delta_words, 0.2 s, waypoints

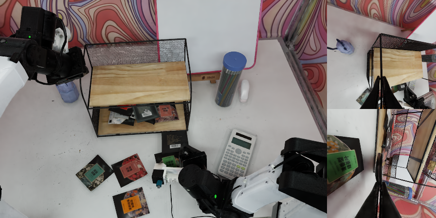R 58 724 365, -25 32 91, -10 -95 31, 6. L -217 549 506, 28 79 54, 93 -37 6, 4. Camera 790, 0 82 57, 100 1 0

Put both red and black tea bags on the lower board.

R near 2 tipaway 0 close 6 L down 2 near 5 tipnear 2 cw 1 close 4
